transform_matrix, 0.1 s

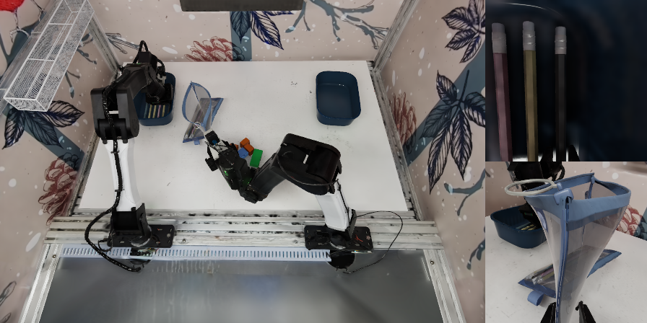R 292 91 120, 86 49 -13, 51 -85 15, 16. L 542 299 20, 30 -13 -94, 5 -99 15, 10. Camera -198 -36 882, 47 3 -88, 1 -100 -2
right matrix: 0.035 0.508 0.861 0.292 0.189 -0.849 0.493 0.091 0.981 0.146 -0.126 0.120; gripper: 0.016
left matrix: 0.952 0.051 0.302 0.542 0.095 -0.987 -0.131 0.299 0.292 0.153 -0.944 0.020; gripper: 0.010

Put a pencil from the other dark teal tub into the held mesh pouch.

right matrix: 0.033 0.510 0.860 0.292 0.189 -0.848 0.496 0.091 0.981 0.146 -0.124 0.120; gripper: 0.000
left matrix: 0.949 0.049 0.310 0.544 0.089 -0.989 -0.114 0.301 0.301 0.136 -0.944 0.019
